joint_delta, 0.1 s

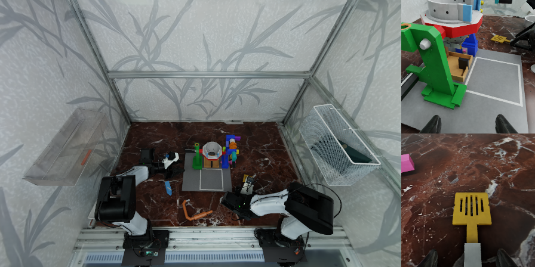R joints 60 91 26 -13 56 75, 226 -184 24, 78 -31 -55, -38 -93 0, 57. L joints 2 92 41 -4 66 52, 315 159 116, 25 -91 -33, -96 -27 0, 51. Camera -111 61 894, 64 -1 -77, -1 -100 0

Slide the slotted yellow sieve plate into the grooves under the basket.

R483513485545482470499 L500500500500500500501
